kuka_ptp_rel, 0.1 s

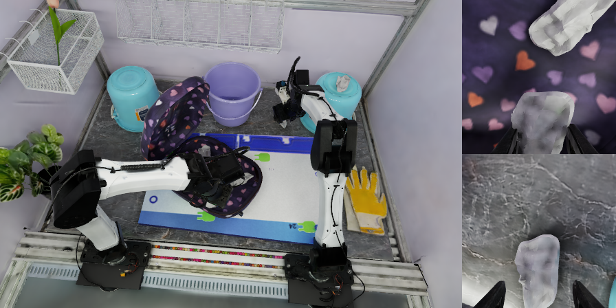R joints 8 139 118 -45 -8 -16, 558 -206 44, 38 19 -90, 43 -90 -1, 62. L joints -63 94 65 -46 -8 -39, 177 13 83, 22 -16 -96, -38 -92 6, 43. Camera -154 -32 865, 53 2 -85, 7 -100 2

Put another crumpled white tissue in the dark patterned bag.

R: PTP_REL {A1 0.02, A2 0.38, A3 0.03, A4 0.50, A5 0.00, A6 0.02}
R: GRIP(63.6)
L: PTP_REL {A1 0.04, A2 0.25, A3 -0.57, A4 0.93, A5 0.01, A6 0.05}
L: GRIP(39.1)
